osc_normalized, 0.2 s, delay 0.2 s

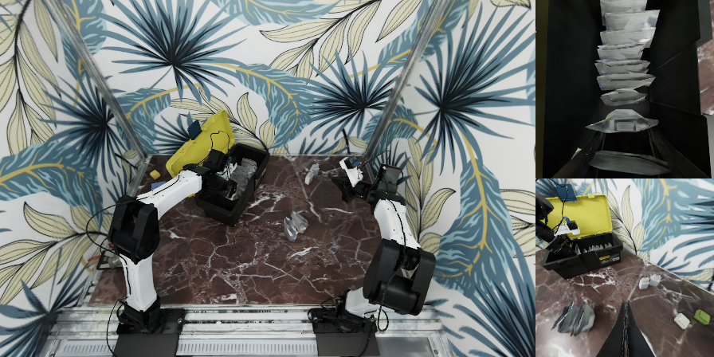R 401 -301 235, 69 62 -38, 67 -74 0, 0. L 450 97 116, 43 -19 -88, -42 -91 -1, 57. Camera -118 -58 894, 62 -1 -78, -1 -100 0

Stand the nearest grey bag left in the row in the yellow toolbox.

[0.000, 0.000, 0.000, 0.000, 0.000, 0.000, 1.00, 0.001, 0.001, 0.006, 0.000, 0.000, 0.000, 0.15]
